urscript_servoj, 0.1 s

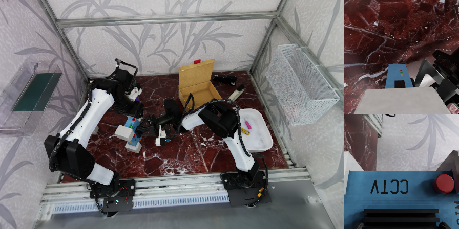R joints 46 128 68 52 -65 -99, 228 168 126, -37 93 -6, -6 4 100, 64. L joints -19 83 83 -74 5 1, 277 186 207, 22 -18 -96, -39 -92 8, 67. Camera -199 32 872, 57 -2 -82, -6 -100 -2
servoj([0.8108, 2.2313, 1.1832, 0.9063, -1.1351, -1.7351]) # right
rq_move(80) # right
servoj([-0.3389, 1.4569, 1.4449, -1.2886, 0.0873, 0.0143]) # left
rq_move(73) # left

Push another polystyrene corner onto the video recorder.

servoj([0.8085, 2.2143, 1.1987, 0.9640, -1.1367, -1.7453]) # right
rq_move(194) # right
servoj([-0.3452, 1.4925, 1.4259, -1.3430, 0.0711, 0.0184]) # left
rq_move(185) # left
